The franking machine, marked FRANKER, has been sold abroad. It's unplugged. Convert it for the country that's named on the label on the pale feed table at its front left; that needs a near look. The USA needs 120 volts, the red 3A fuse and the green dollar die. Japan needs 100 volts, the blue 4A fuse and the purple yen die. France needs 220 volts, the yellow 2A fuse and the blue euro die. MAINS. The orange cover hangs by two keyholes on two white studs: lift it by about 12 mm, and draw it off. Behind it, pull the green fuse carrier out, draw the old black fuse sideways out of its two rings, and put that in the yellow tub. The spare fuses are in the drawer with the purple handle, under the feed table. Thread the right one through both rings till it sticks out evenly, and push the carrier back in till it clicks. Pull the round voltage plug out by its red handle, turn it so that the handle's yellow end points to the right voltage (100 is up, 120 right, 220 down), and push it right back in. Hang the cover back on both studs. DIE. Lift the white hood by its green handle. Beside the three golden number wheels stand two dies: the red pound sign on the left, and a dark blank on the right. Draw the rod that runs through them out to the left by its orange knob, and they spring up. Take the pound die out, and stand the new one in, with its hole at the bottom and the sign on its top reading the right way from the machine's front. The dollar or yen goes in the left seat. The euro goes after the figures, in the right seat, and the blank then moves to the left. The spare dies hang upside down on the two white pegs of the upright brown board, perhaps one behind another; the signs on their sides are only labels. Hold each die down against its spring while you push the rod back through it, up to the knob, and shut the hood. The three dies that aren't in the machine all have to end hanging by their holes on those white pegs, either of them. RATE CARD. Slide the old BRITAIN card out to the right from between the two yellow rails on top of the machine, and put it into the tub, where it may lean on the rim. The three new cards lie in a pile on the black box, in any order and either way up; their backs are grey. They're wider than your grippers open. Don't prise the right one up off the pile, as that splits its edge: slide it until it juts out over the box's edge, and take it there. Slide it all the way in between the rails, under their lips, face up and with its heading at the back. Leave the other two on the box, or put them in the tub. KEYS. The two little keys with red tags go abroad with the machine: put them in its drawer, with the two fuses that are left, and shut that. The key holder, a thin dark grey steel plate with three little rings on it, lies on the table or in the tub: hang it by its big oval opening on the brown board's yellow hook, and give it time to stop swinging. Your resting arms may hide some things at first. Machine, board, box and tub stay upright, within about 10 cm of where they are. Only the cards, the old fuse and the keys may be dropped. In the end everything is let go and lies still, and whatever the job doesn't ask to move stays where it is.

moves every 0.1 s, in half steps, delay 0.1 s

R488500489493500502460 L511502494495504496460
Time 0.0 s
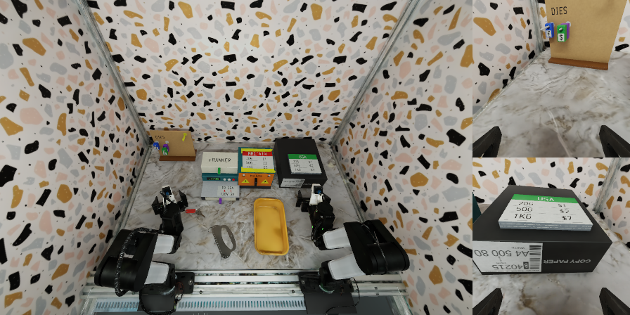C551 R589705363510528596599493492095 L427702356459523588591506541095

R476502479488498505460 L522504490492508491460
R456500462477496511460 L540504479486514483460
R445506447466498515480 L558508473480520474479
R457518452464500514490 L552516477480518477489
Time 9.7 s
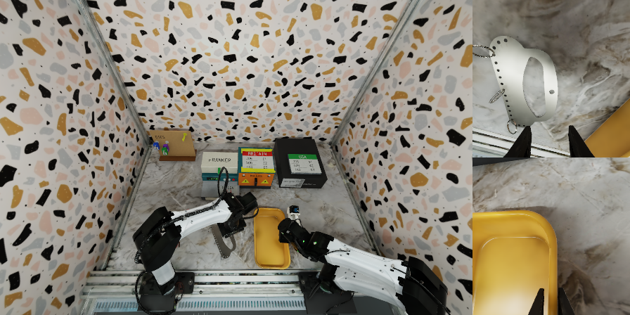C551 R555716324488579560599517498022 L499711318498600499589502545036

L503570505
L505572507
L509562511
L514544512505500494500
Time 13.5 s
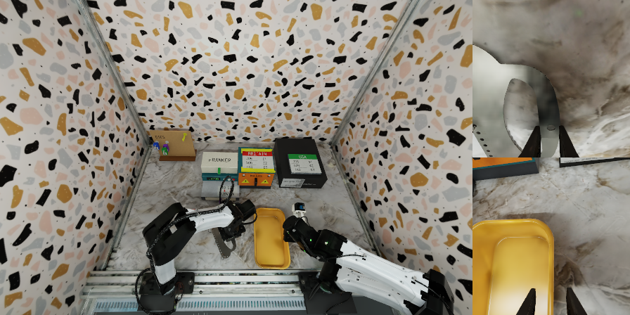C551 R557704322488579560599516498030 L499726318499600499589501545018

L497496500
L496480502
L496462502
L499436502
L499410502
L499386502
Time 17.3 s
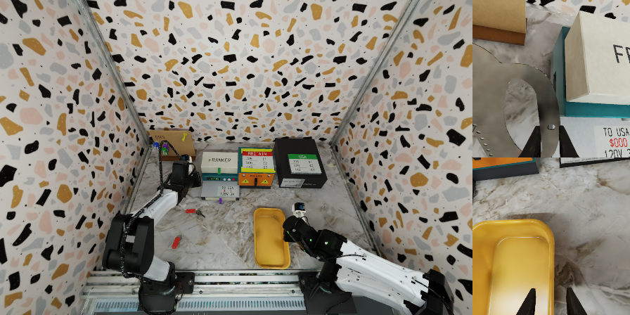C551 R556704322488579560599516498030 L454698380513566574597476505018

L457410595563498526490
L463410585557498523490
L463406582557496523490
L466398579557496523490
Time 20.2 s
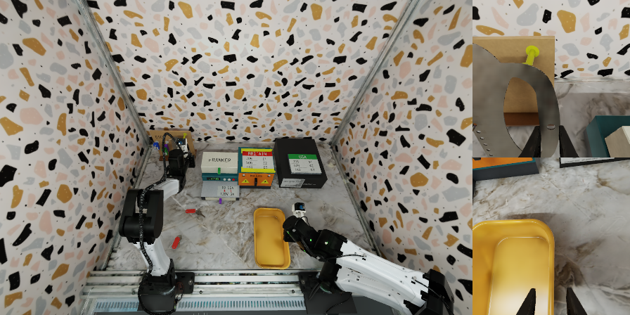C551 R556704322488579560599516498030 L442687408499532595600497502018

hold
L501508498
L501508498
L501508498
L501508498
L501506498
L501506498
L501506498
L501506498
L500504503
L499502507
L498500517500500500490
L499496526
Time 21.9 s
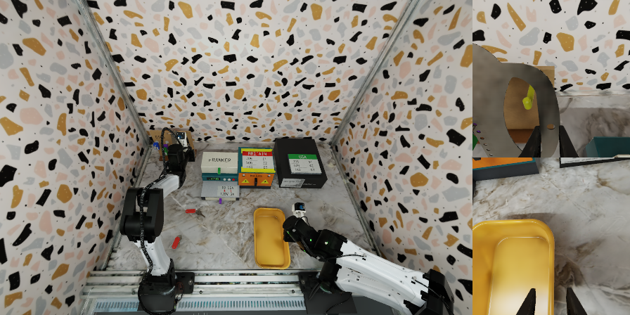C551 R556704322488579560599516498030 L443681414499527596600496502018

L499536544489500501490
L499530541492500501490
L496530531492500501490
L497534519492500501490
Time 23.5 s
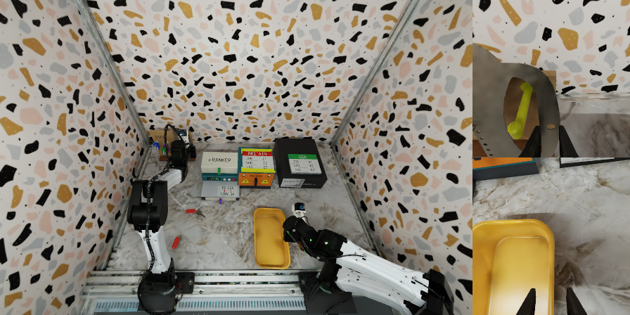C551 R556704322488579560599516498030 L443685421499528596600497502018

L500542500494500500490
L500544500492500501490
L500546500492500501490
L500542500492500501490
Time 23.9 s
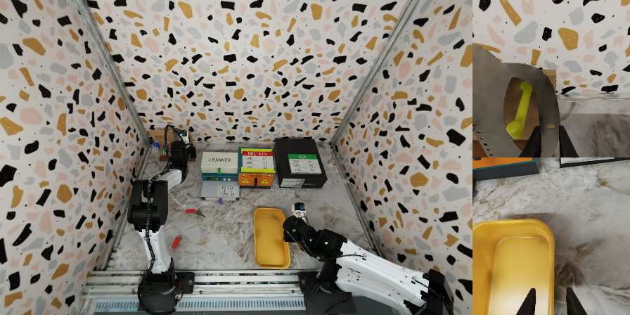C551 R556704322488579560599516498030 L443686421499528596600497502018

L501528498
L500508500
L500494500
L499492502
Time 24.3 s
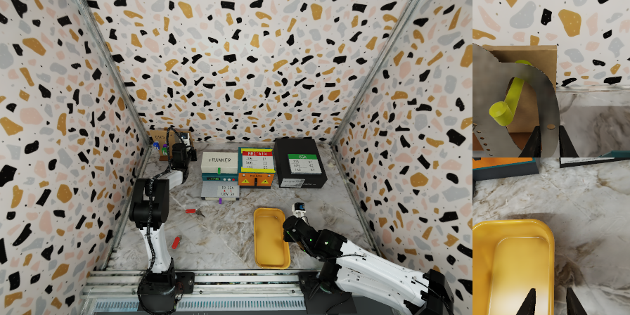C551 R556704322488579560599516498030 L443691421499532595600497502018

L500492500
L500494500
L500494500
L500494500
L500494500
L500494500
L500494500
R490500515507502498500 L499494502503500500514
R481500528513502498500 L499494502503500500510
R465496552522502496500 L500494500503500500507
R455496570531504492500
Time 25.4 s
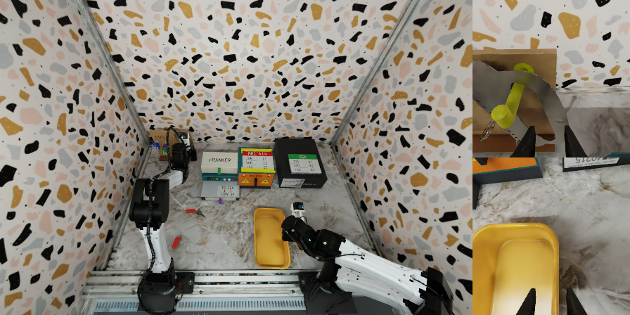C551 R555704324488577562599517499030 L443691421499530595600497502028

R454490574534504495500
R449480580538502496500
R446470586544504498500
R448468584542504497500
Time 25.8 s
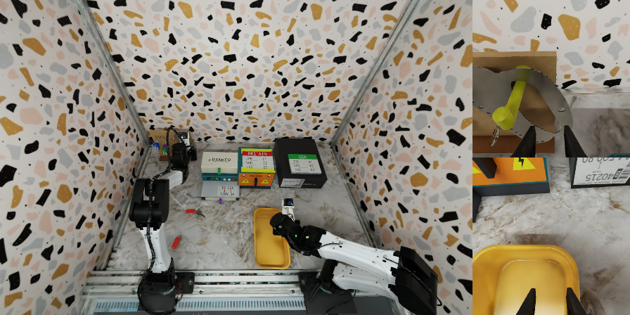C551 R548707333493571570599511499030 L443690421499530595600497502028

R446472586542504497500
R445468587545504497500
R450468581542504497500
R449468583542504497500 L499500492
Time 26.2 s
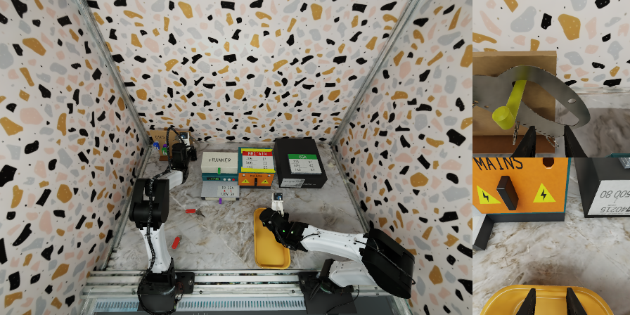C551 R540707344495559581600507501030 L443690421499530595600497502028

R449466586544504498500 L499496486
R453468581541504499500 L499492483
R454468580542504497500 L500478473
R456464584542506497500 L500466463
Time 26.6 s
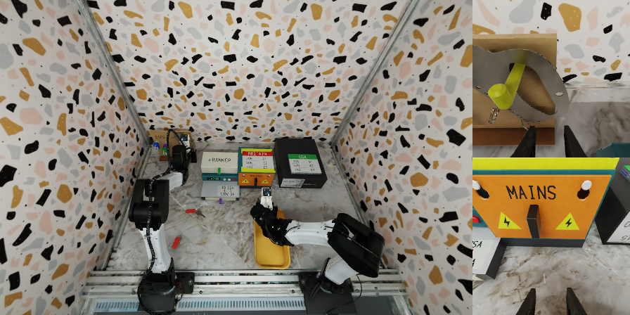C551 R531707355496545589600503503030 L442693419499533595600497502028

R462466581541508499500 L500464460
R480470557530506499500 L499460449503500500500
R496472531521506500500 L499460438500500500500
R507474517514506502500 L496462422494500500500
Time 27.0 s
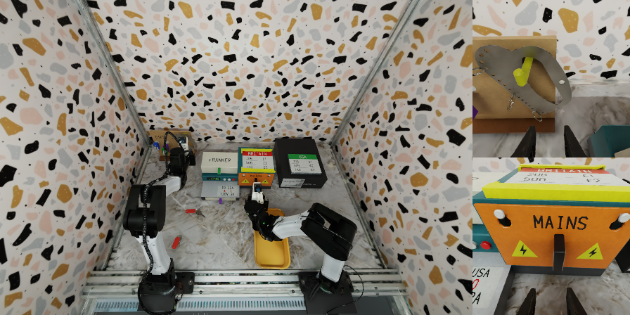C551 R524706364497531595600501503030 L442689411499532595600497502028

R509484514509506502500 L497466415490500499500
R511494509504504501500 L497480428487500499500
R511498509 L496494425479500500500
R509500508 L496504419473498500500
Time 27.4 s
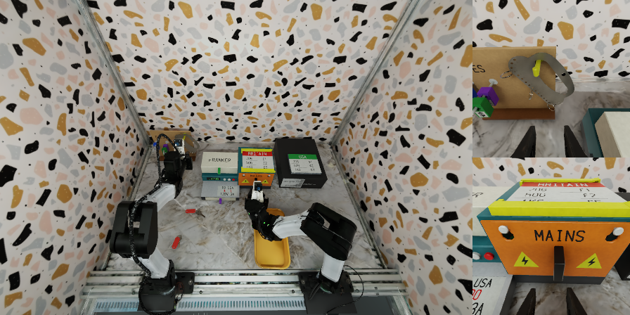C551 R524703365498527596600502502030 L442680399499532595600497502028

R507504504 L495508408469500499500
R503506500 L495512432474500499500
R501504498 L495516432472500499500
R501504498 L498524424469500499500
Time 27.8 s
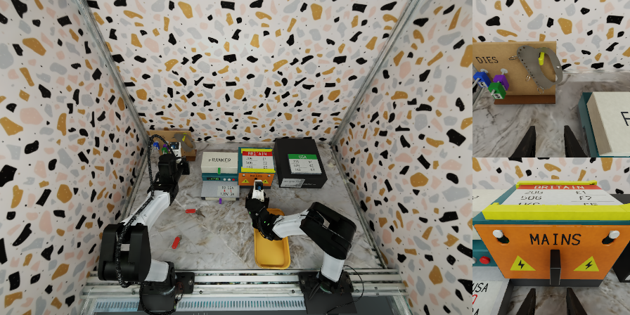C551 R524703366499526597600502501030 L441675388498538593600498503028

L497520407464500498500
L498514424473500498500
L496514425472500499500
L496522419467500498500
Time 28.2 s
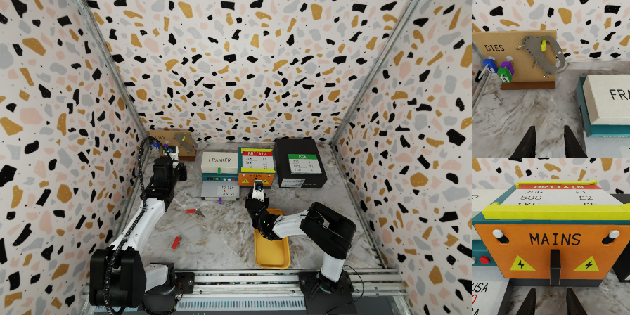C551 R524703366499526597600502501030 L441672377498545589600498503028

L495520405464500498500
L496512425470500498500
L498508424470500498500
L497506421470500498500
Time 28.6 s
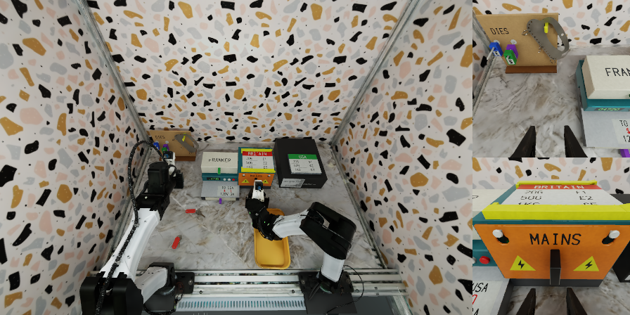C551 R524703366499526597600502501030 L440671366497553585600499504028

L497496412470500498500
L498490426476500497500
L498492435477500499500
L497504442476500497500
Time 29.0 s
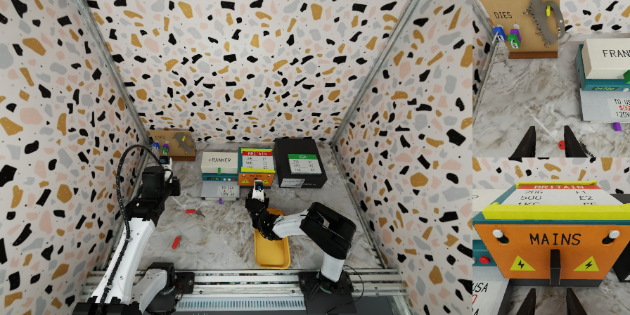C551 R524703366499526597600502501030 L439668355497560580600499504028

L498508445476500497500
L498500451481500497500
L501498459484502497500
L502498464486502498500
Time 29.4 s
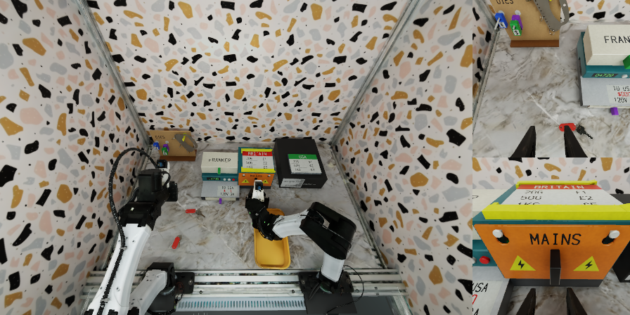C551 R524703366499526597600502501030 L438668348496566575600500505028

L504498469486502498500
L504498471486502498500
L502496473489502498500
L502496473489502498500
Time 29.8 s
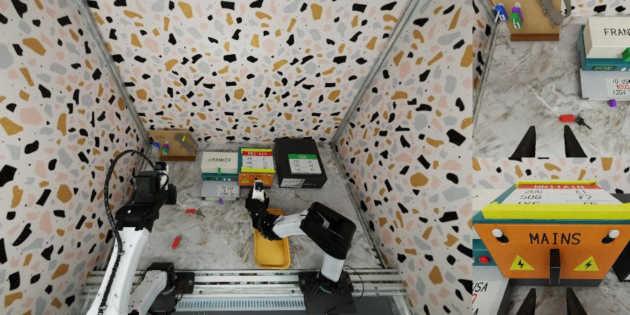C551 R525703366499526597600502501030 L438668344496568573600500505028

L503496479491502498500
L503498484491502498500
L504498490491502498500
L504498493493502499500
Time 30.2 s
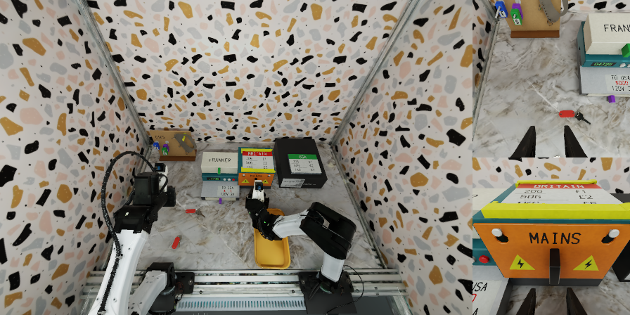C551 R525703366499526597600502501030 L438667342496570572600500505028

L504498493494502498500
L504500495494502498500
L504500495494502498500
hold
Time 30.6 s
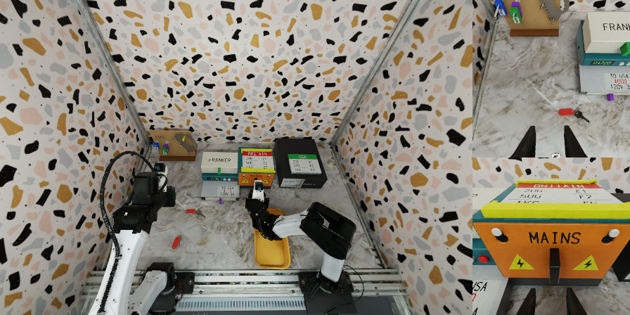C551 R525703366499526596600501501030 L438667342497570571600499505028

L501504498
hold
hold
hold
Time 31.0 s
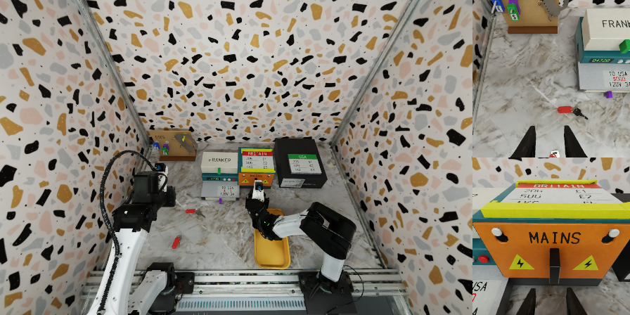C551 R525703366499526596600501501030 L438667341498572570600498505028

hold
hold
hold
hold
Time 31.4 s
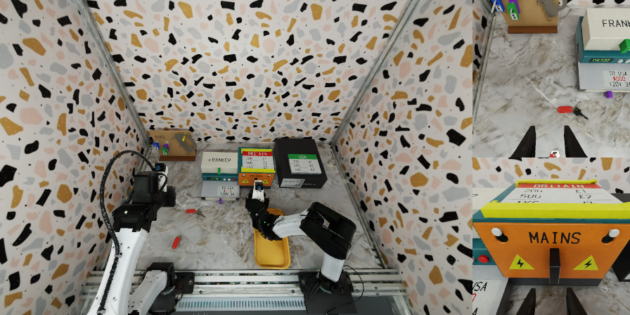C551 R525703366499526596600501501030 L438667341498572569600498505028

hold
hold
hold
hold
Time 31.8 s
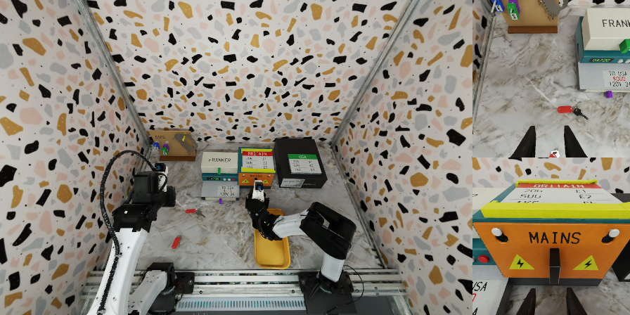C551 R525703366499526596600501501030 L438667341498572569600498505028

hold
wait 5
R499500507
R501500514
R503500527501502498500
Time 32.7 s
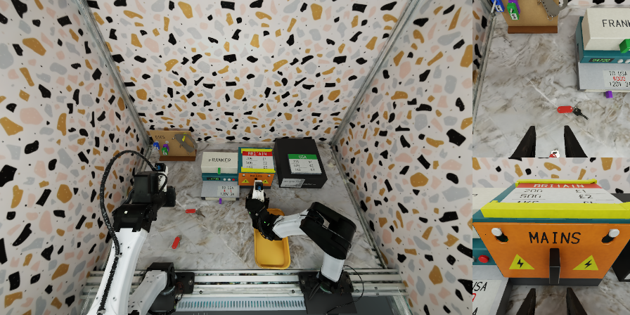C551 R525703366499526596600501501030 L438667341498572569600498505028

R502498537
R497492540
R488482532506500505500
R486478528508498507500
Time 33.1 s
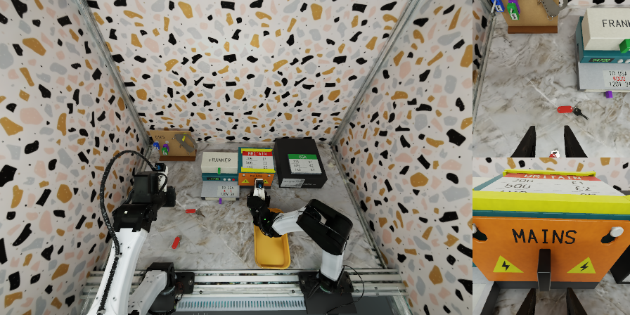C551 R527706370502529596600498499030 L438667341498572569600498505028

R485476527508498507500
R488478529508498507500
R488476532508500507500
R488476532509500508500
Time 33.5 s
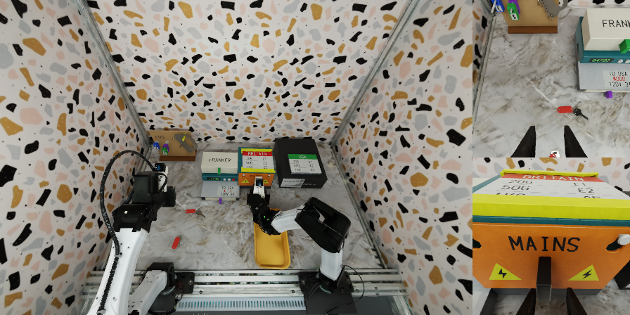C551 R527707373502528596600498499030 L438667341498572570600498505028

R488476529508498507500
R489478522508498507500
R487476518508498507500
R485476514508498507500
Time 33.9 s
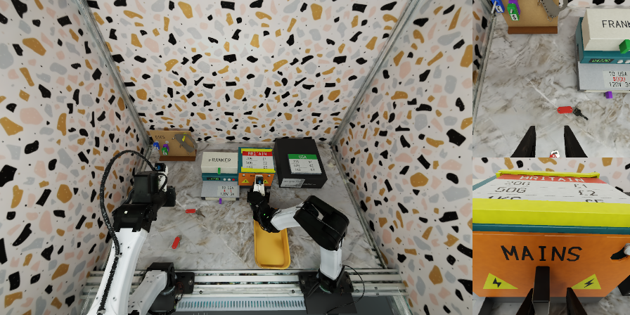C551 R528707375502528596600498499030 L438667341498572570600498505028

R485476514506498508500
R487476512506498508500
R487476512508500507500
R491478511508500507500
